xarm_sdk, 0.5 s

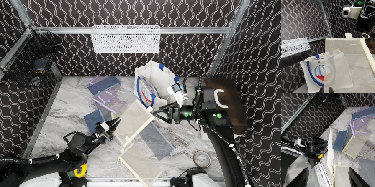R 224 -136 331, 27 90 -35, 68 -43 -59, 69. L 236 49 233, 68 -72 14, -67 -68 -28, 10. Camera -129 -55 885, 63 0 -78, 0 -100 0
right.set_servo_cartesian([224.4, -135.7, 331.0, -120.5, -46.5, 6.4])
right.set_gripper_position(629)
left.set_servo_cartesian([236.3, 48.6, 233.0, -63.6, -71.8, -162.1])
left.set_gripper_position(88)

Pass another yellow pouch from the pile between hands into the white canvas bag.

right.set_servo_cartesian([247.5, -62.0, 300.3, -120.1, -46.2, 5.9])
right.set_gripper_position(598)
left.set_gripper_position(0)
